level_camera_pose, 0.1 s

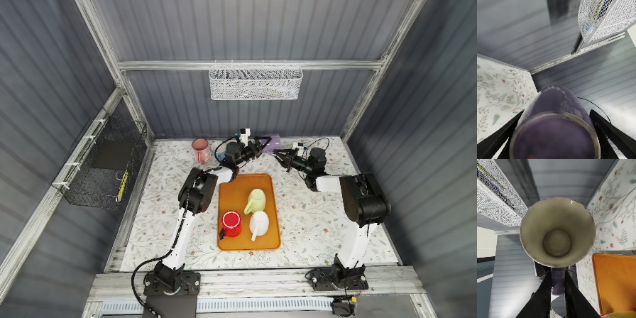R 163 706 604, -82 5 57, 1 100 -8, 14. L 126 705 666, 87 -13 47, 6 -93 -37, 90. Camera 901, -1 78 63, 100 1 0
R541676401418505557501600492014 L532676416587487547506407463090

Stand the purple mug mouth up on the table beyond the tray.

R542674402418504557499600493001 L528677415587489548507407464091
